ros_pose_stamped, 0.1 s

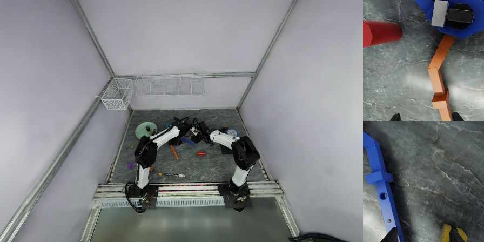R 366 -64 57, 36 38 -85, 62 -78 -9, 45. L 301 115 89, 10 32 -94, 16 -94 -30, 41. Camera -108 38 889, 62 0 -78, -2 -100 -1
right_pose: {position: {x: 0.3658, y: -0.0640, z: 0.0574}, orientation: {x: -0.912, y: -0.307, z: -0.239, w: 0.129}}
right_gripper: {position: 0.0445}
left_pose: {position: {x: 0.3013, y: 0.1152, z: 0.0893}, orientation: {x: -0.983, y: -0.070, z: -0.064, w: 0.156}}
left_gripper: {position: 0.0410}

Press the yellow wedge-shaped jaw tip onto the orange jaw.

right_pose: {position: {x: 0.3663, y: -0.0830, z: 0.0616}, orientation: {x: -0.951, y: -0.240, z: -0.179, w: 0.081}}
right_gripper: {position: 0.0458}
left_pose: {position: {x: 0.2842, y: 0.1210, z: 0.0857}, orientation: {x: -0.953, y: -0.124, z: -0.187, w: 0.205}}
left_gripper: {position: 0.0417}
